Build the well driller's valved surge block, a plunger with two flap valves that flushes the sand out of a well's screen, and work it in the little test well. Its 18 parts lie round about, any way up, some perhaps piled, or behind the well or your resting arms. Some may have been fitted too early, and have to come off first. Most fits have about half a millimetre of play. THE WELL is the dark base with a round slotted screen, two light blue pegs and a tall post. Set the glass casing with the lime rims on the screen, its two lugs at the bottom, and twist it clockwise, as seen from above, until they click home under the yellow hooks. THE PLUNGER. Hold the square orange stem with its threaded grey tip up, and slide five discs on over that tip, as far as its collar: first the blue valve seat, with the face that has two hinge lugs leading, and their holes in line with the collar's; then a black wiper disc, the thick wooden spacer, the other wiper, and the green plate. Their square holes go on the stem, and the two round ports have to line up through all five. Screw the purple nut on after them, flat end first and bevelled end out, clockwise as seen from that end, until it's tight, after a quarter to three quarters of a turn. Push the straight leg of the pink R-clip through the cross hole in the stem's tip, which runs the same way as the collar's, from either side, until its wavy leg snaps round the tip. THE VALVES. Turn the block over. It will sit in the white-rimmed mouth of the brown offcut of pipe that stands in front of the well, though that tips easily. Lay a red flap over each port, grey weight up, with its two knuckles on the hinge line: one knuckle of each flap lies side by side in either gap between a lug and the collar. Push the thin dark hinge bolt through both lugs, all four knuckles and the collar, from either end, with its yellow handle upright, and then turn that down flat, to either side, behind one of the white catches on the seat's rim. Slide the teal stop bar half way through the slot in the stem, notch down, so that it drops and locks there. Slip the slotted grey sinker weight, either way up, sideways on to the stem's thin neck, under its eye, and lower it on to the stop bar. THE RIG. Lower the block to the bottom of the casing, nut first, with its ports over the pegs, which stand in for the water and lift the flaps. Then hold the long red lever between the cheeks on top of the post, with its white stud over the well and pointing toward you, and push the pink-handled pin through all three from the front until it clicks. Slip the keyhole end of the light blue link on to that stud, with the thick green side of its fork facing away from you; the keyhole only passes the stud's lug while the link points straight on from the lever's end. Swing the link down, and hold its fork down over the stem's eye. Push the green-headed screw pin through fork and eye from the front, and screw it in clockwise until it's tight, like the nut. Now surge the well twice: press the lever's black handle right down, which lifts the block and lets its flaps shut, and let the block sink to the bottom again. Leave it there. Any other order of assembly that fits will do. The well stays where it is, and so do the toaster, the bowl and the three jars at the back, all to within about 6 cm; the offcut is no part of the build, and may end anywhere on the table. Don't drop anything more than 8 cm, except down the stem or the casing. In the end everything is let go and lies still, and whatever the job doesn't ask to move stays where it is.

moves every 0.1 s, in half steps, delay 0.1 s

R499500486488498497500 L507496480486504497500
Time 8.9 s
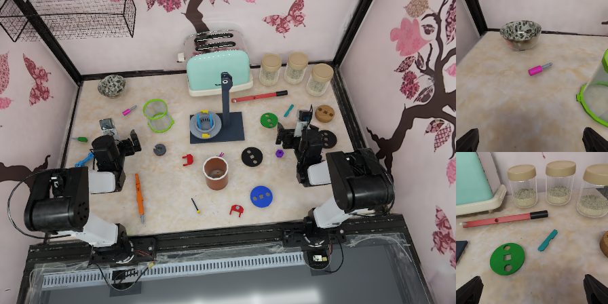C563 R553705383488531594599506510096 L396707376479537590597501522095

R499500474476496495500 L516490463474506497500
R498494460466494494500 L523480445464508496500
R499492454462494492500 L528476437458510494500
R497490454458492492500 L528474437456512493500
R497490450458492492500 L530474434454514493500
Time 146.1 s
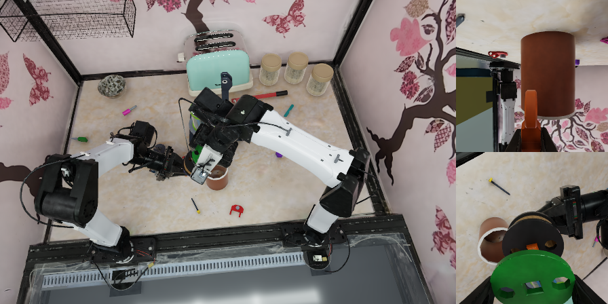C563 R482668332460591504415461536071 L467702334589544487514501599014

R488522505
R490518505
R492520508
R492522508
R494524506
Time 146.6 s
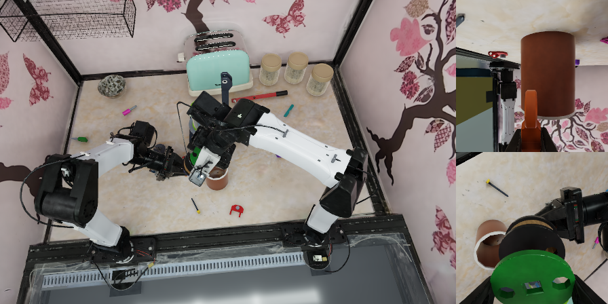C563 R480671332459591504415460536071 L467702334589544487514501599014

R494518506
R496514506
R496510506
R498510504
R498512504
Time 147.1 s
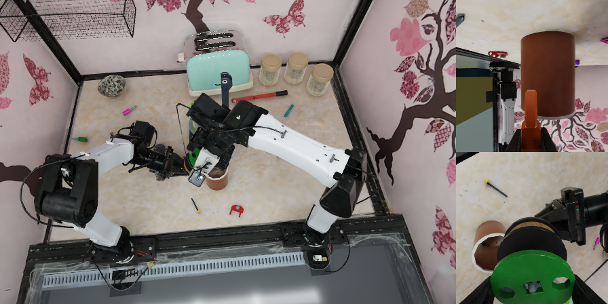C563 R480672332459591504416460536071 L467702334589544487514501599014

R500512504
R500512504
R500512504
R500510504
R500506504
R500504502
hold
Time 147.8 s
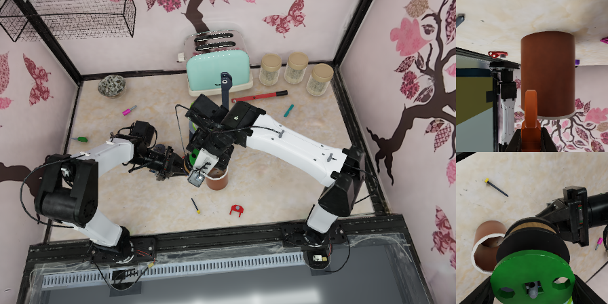C563 R479673333460591504415461536071 L467702334589544487514501599014

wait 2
R498504502
R498508502
R496512502
R494514502
R490514503
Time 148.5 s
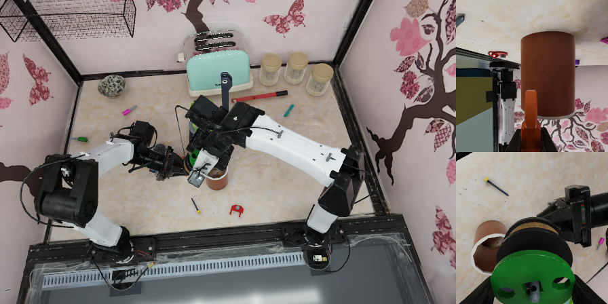C563 R479675333460592504415461536071 L467702334589544487514501599014

R490516503
R492512504
R492512502
R492514502
R492516500
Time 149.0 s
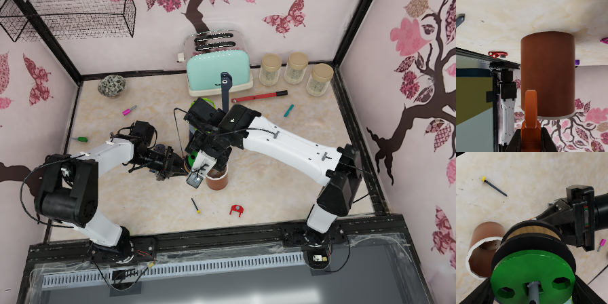C563 R478677333460592504415461536071 L467702334589544487514501599014

R494514502
R496508502
R500506500
hold
hold
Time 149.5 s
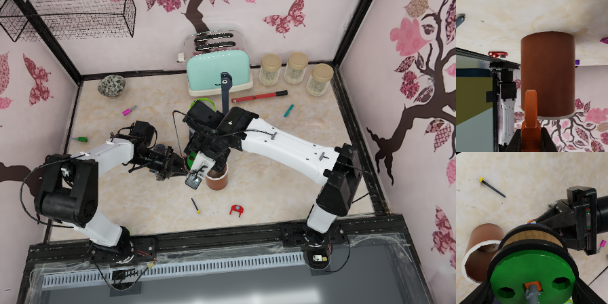C563 R477679333460591505415461536071 L467702334589544487514501599014

hold
hold
R500502500500500500522
R500502500500500500522
R500502500500500500520
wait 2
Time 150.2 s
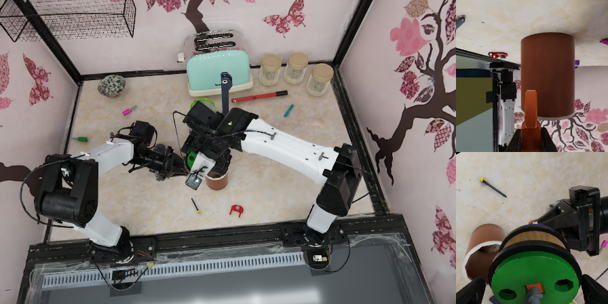C563 R477680333460592504415461536091 L467702334589545487514501599014

hold
R508482498498500500500
R518468495
R524454495
R526442494
R526432495
R528428498
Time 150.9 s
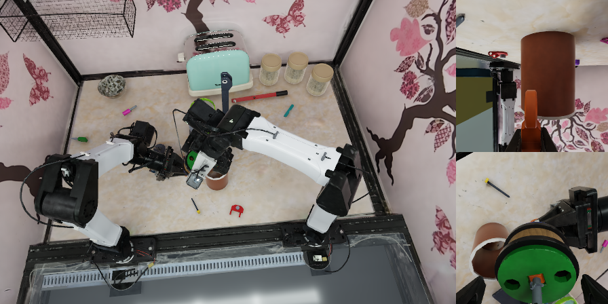C563 R479676333461592504415463536092 L467702334589544487514501599014

R526440497
R520460493
R519476491
R515478491
R510476493
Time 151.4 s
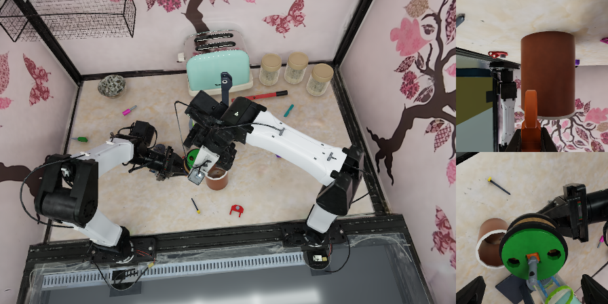C563 R481671333462592504415463537092 L467702334589544487514501599014

R508476494502496506500
R508474496502498506500
R504476498504498506500
R502484498
R500496498
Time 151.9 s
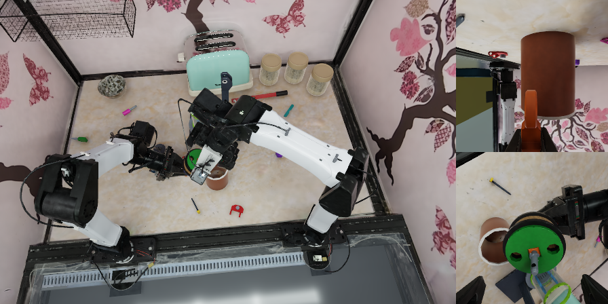C563 R482668332460591504415461536092 L467702334589544487514501599014

R498504500
R498506500
R498506500
R498506500
R498506500
R500506500
R500504502
R500504502
R500506502
R521522513496512496460
R545538525492526492460
R547534527494528494474
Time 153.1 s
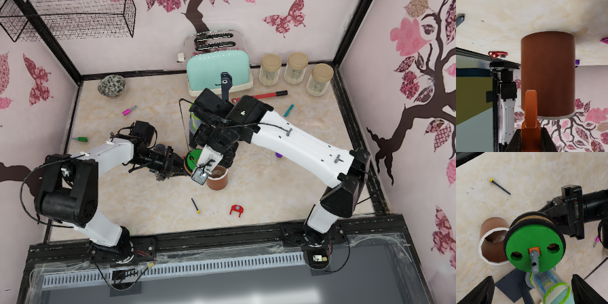C563 R483670333461592504415463537063 L467702334589544487514501599014

R552528531496534496495
R554524535498538496500
R548522533498534496500
R552528535496536494500
R556534535494538494500
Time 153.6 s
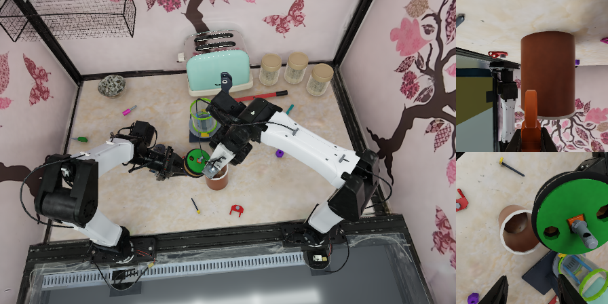C563 R494678337467594506422470555049 L467702334589544487514501599014

R552528529496534494500
R556530531496536492500
R558530533496538492500
R550528529496534494500
R558532531494536492500
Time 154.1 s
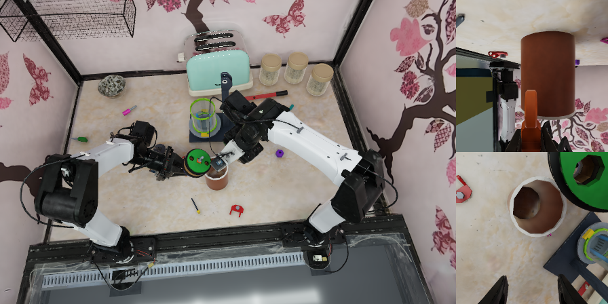C563 R506686343475597507435478573049 L467702334589544487514501599014

R560534532494538492500
R553528527496532492500
R558530529496536492500
R560534532497538490500
R553530527496532492500
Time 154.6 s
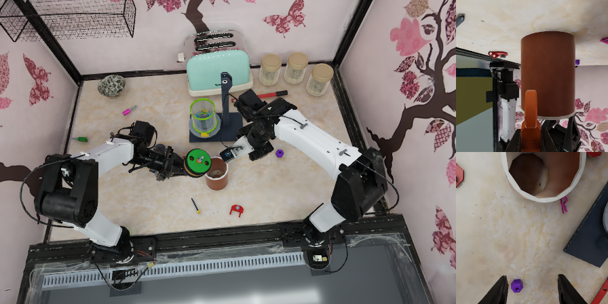C563 R516693348481598506450485585049 L467702334589544487514501599014

R558534529497536490500
R560540532495536488500
R555538525493532490500
R560544530491536487500
R562550530491538485500
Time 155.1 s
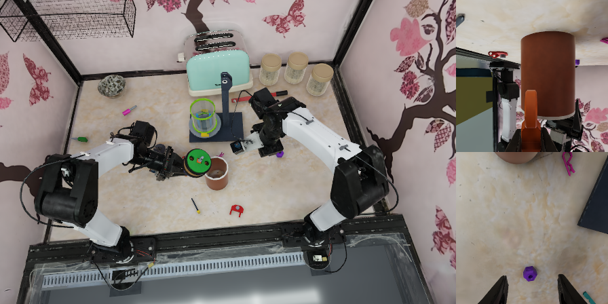C563 R525698352486599507466488593049 L467702334589544487514501599014

R555546523491532487500
R559548523491532487500
R555544521491532487500
R555544521491532487500
R541536514491524489500
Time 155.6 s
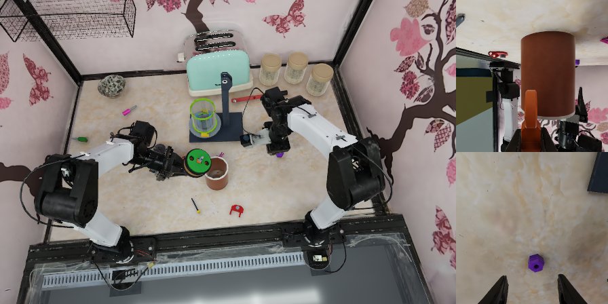C563 R535705357492600505485494599049 L467702334589544487514501599014

R535530510493520490500
R532528508492518492500
R534528506492518492500
R532528504490518491500
R528526502490516491500
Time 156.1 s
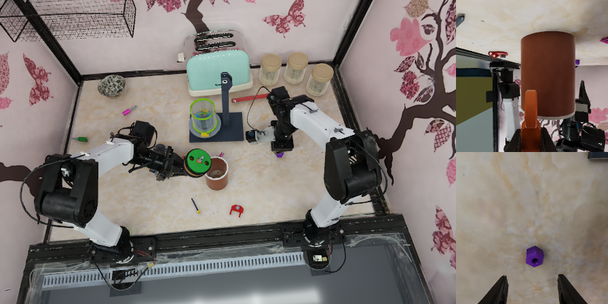C563 R540709360495600503496497600049 L467702334589544487514501599014

R524522499490514491500
R524520501492512492500
R524520501492512492500
R522518503494512494500
R518514501494510494500
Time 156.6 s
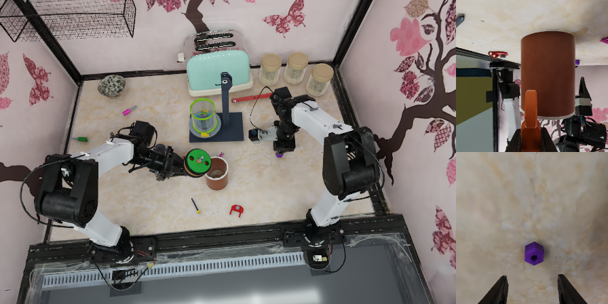C563 R543712361497600501502499600049 L467702334589544487514501599014

R514510499494508494500
R512510497494506494500
R510510497494504494500
R510510497494504496500
R510510497494504496500
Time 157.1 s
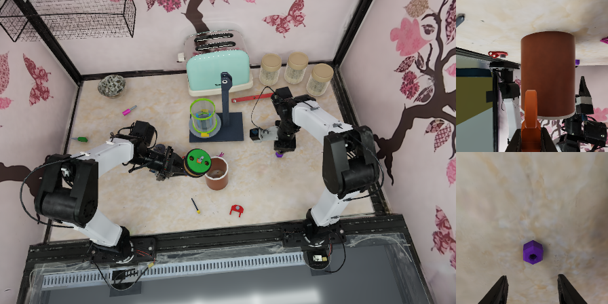C563 R544713362498600501504500600049 L467702334589544487514501599014

R508506496496504496500
R506502496
R504498498
R502498498
hold
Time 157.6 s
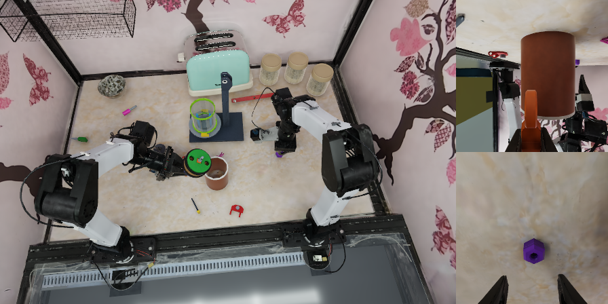C563 R545714361499600499505501600049 L467702334589544487514501599014

hold
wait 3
R500518506
R502536508
R502536508
R504542504
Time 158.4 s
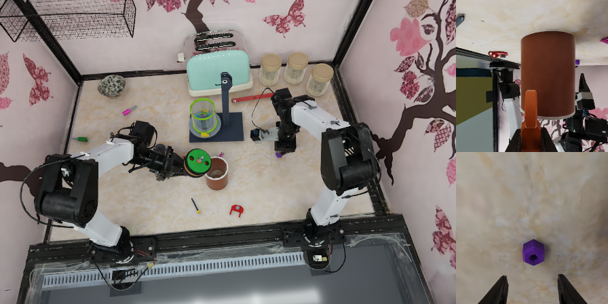C563 R545715362500600498506502600049 L467702334589544487514501599014

R504540502
R504540502
R502534502
R500528500
R500526498
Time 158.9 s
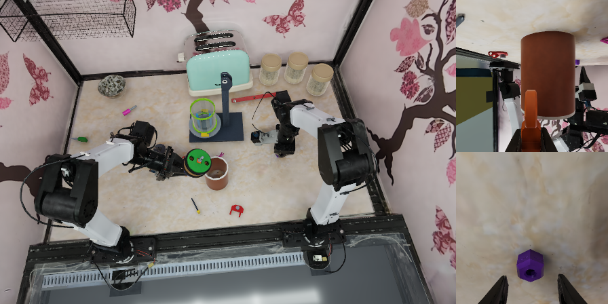C563 R546721363500600498507502600049 L467702334589544487514501599014

R500528496
R502530494
R502530494498496500500
R502526494
R500520494
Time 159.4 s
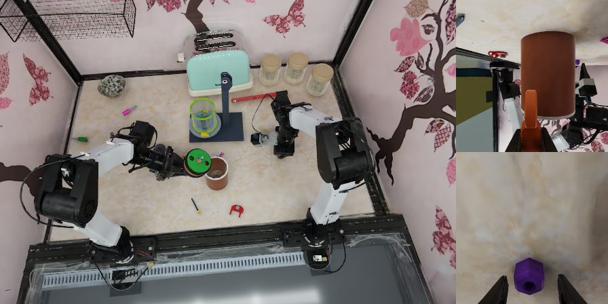C563 R546724363500600499507501600049 L467702334589544487514501599014

R500516492
R500512492
R500512492
R500512492
R500512492
